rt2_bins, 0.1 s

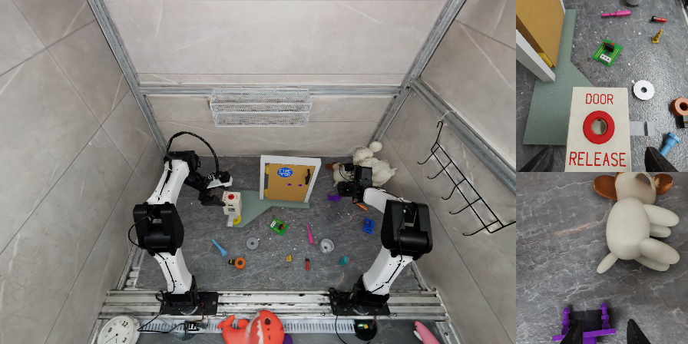R 472 -351 78, 65 2 -76, 3 -100 0, 36. L 340 196 205, -5 -70 -71, -100 8 0, 71. Camera -120 63 901, 64 0 -77, 0 -100 0

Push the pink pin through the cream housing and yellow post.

0 123 131 128 128 131 128 159 128 128 128 128 128 128 63
